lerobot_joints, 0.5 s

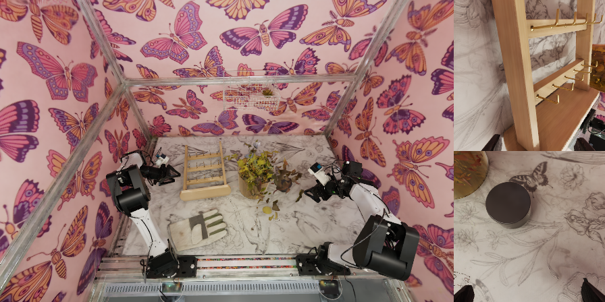R joints -20 77 48 -41 -31 -52, 293 -321 124, 47 39 -79, 61 -79 -2, 90. L joints 23 122 90 -73 48 24, 374 334 100, 15 -75 -64, 4 -64 76, 60. Camera -123 63 904, 64 1 -77, -1 -100 -2
{"right_j1.pos": -19.8, "right_j2.pos": 76.7, "right_j3.pos": 48.5, "right_j4.pos": -40.7, "right_j5.pos": -31.3, "right_j6.pos": -51.6, "right_grip.pos": 99, "left_j1.pos": 22.6, "left_j2.pos": 122.1, "left_j3.pos": 90.3, "left_j4.pos": -73.1, "left_j5.pos": 48.4, "left_j6.pos": 24.1, "left_grip.pos": 66}

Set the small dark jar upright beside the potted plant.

{"right_j1.pos": -26.1, "right_j2.pos": 75.8, "right_j3.pos": 49.9, "right_j4.pos": -46.7, "right_j5.pos": -35.4, "right_j6.pos": -60.7, "right_grip.pos": 100, "left_j1.pos": 22.6, "left_j2.pos": 122.1, "left_j3.pos": 90.3, "left_j4.pos": -73.1, "left_j5.pos": 48.4, "left_j6.pos": 24.1, "left_grip.pos": 66}
